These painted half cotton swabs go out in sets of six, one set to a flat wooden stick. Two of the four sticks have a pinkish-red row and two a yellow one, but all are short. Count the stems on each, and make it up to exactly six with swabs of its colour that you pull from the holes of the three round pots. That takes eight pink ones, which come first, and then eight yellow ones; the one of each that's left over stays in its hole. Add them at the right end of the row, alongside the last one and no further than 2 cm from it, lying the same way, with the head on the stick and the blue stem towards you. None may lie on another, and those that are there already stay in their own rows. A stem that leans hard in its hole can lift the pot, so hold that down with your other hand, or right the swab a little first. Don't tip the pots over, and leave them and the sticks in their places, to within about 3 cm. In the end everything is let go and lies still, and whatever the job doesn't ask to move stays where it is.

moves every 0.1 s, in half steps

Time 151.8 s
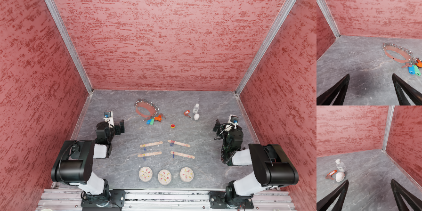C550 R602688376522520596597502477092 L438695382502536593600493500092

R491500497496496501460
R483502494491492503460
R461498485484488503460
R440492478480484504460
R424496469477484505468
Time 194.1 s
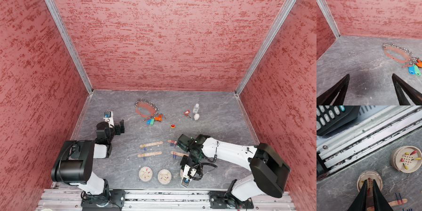C550 R538707306483593469411499546012 L438695382502536593600493500092

R500526506
R501526504
R501526504
R501520504
R503514505
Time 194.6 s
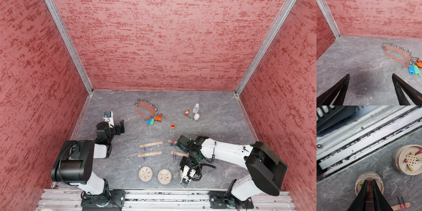C550 R538711306483593469411499546012 L438695382502536593600493500092

R503510503
R503510503
R504510501
R504510501
R504508501
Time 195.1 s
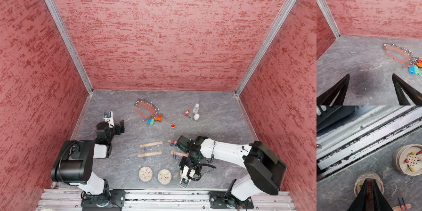C550 R538711306483593469411499546012 L438695382502536593600493500092

R503504503
hold
hold
hold
hold
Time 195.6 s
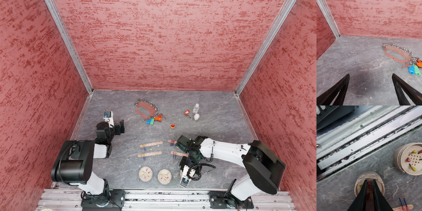C550 R538712306483593468412500547012 L438695382502536593600493500092

R500500500500500500487
R500500500500500500487
hold
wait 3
R497492501487500506496
R494486500474500515496
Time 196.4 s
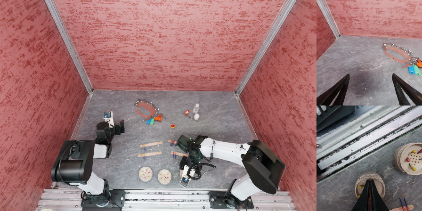C550 R538712306483593467412500547004 L438695382502536593600493500092

R494482498465500518496
R493480496464498520496
R492472493475494517496
R489464490489494515496
R489458484494494511496
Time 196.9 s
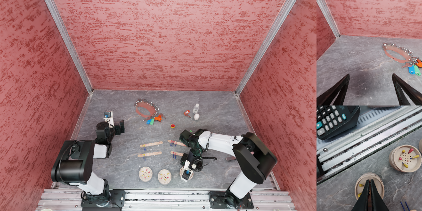C550 R537710307473583452413500549004 L438695382502536593600493500092

R488458479496496505496
R488454479
R490452480
R490450480497504501496
R492450480498508499496
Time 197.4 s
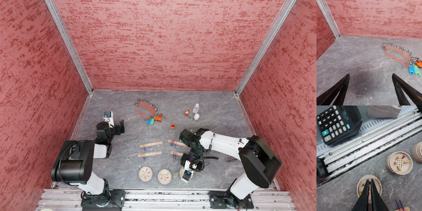C550 R536704305472583451412499548004 L438695382502536593600493500092

R497456482504524495496
R501462485509536492496
R502464494510548489496
R500470506511554487496
R499478523511556485496
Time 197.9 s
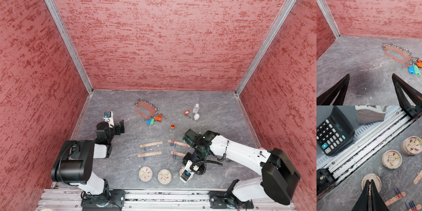C550 R536697304464586463425498566004 L438695382502536593600493500092

R498484531511558485496
R498490537512558483496
R497492541512560483496
R493488548513560485496
R488480555516560489496
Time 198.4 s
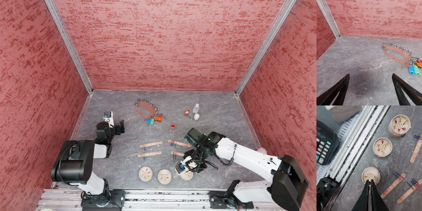C550 R536695310464591478452502588004 L438695382502536593600493500092

R488482557516560489496
R486484556515558488496
R485484558515558488496
R485486558515560488496
R488488557513560485496
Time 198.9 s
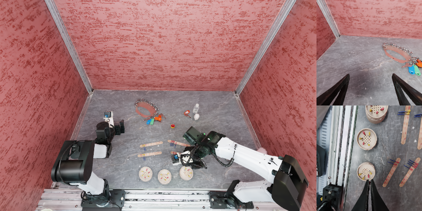C550 R537696316470595492484504599004 L438695382502536593600493500092

R490488556511560485496
R490486556509560484496
R493488553509560484496
R496488551508560484496
R496488549507560485496
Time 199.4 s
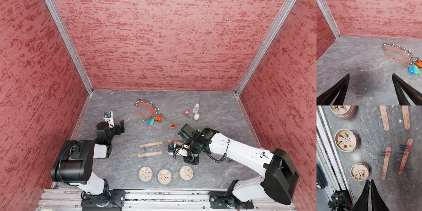C550 R537696324481598500519504598004 L438695382502536593600493500092

R497488554505560485496
R501488555505560485496
R501488555505560485496
R503488554504562487496
R504488552502562486496
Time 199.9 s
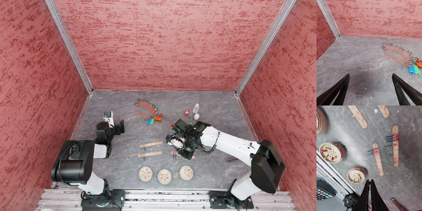C550 R536697330491600502547503588004 L438695382502536593600493500092

R502488551501562485496
R503490549501560485496
R503492547498558487496
R505492544496558488496
R501492540495558490496
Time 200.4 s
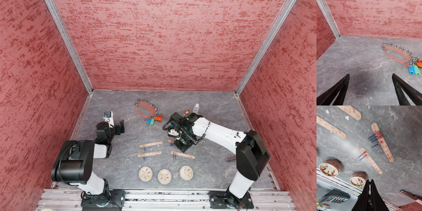C550 R536697339499600497577502564004 L438695382502536593600493500092

R500494538493558489496
R501494536492558491496
R503496537490558491496
R503496535490558492496
R501498534488558492496
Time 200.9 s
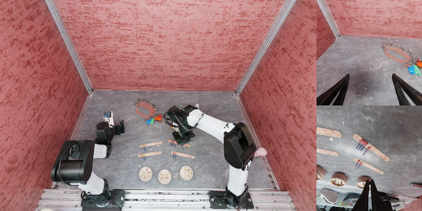C550 R536699346503599489594501534004 L438695382502536593600493500092

R500498532487558494496
R498500531487558494496
R499502529487556496496
R499506527487556496496
R500508525486556498496
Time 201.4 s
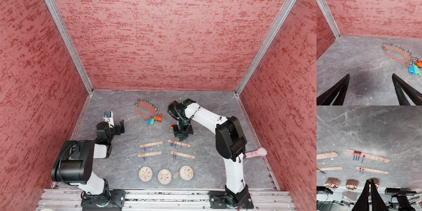C550 R536701352499598479600501500004 L438695382502536593600493500092

R495514528487556500496
R491518533489556503496
R493526521489548503496
R496534511489542501496
R494524506494528500496
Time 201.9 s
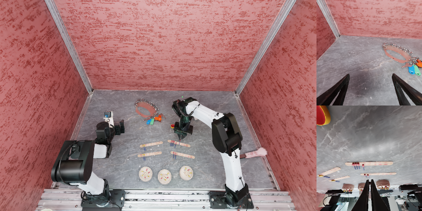C550 R536706356491595471595500470004 L438695382502536593600493500092

R494528504496516499496
R494532504501508498496
R496534505
R499526504
R496522507
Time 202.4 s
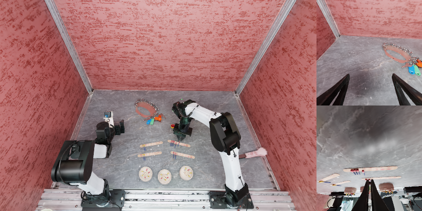C550 R535711356489595470594500466004 L438695382502536593600493500092

R496522505
R496524505
R499524502
R499522504
R497522503
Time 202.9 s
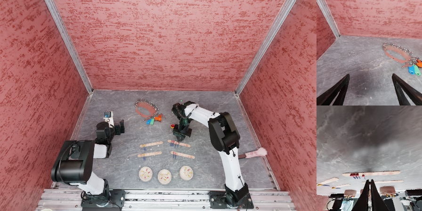C550 R535714356489595470594500466004 L438695382502536593600493500092

R497516503
R497514501
R499508502
R500508500
R500506500
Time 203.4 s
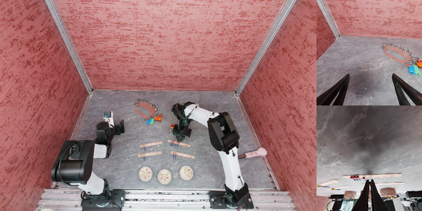C550 R535715356489595471594500465004 L438695382502536593600493500092

R500506500
R500506500
R500506500
R502504501
hold
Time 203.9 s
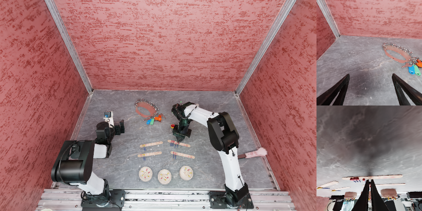C550 R535716356489595471593500464004 L438695382502536593600493500092

hold
hold
hold
hold
hold
R500500500500498500514
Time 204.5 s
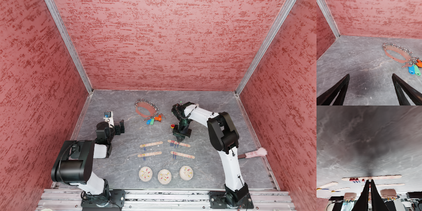C550 R535716357490595471593499464005 L438695382502536593600493500092

R498500499499498502505
hold
hold
R496474505503498503500
R493450508507498504500
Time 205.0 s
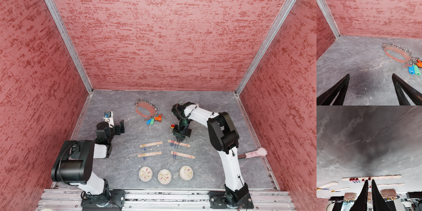C550 R535716357490595471593499464008 L438695382502536593600493500092

R492438506509486503500
R489430501515472501500
R489430490517458499505
R487428481520448498505
R492434474520444498500
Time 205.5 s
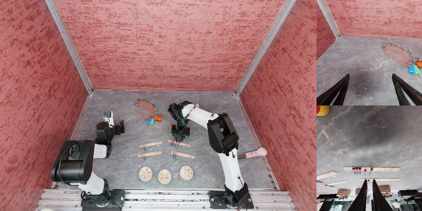C550 R533711354496596474598499483012 L438695382502536593600493500092

R497442472518442497500
R495448475520442498500
R493456477521442501500
R491458476523442501500
R488456479522442503500
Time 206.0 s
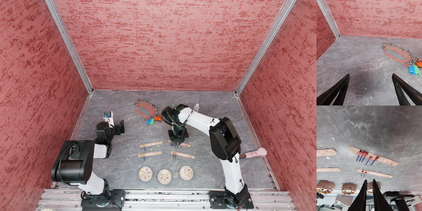C550 R531706348506598482598497518012 L438695382502536593600493500092

R485456482523442506500
R482458484525442508500
R485462482522442509500
R480462483524442510500
R477462486523442512500
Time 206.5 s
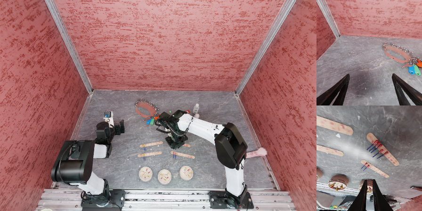C550 R528703341509599493586496551012 L438695382502536593600493500092

R476464484523440514500
R476464484522440516500
R476466484522442516500
R473466485520442515500
R470466484520442517500
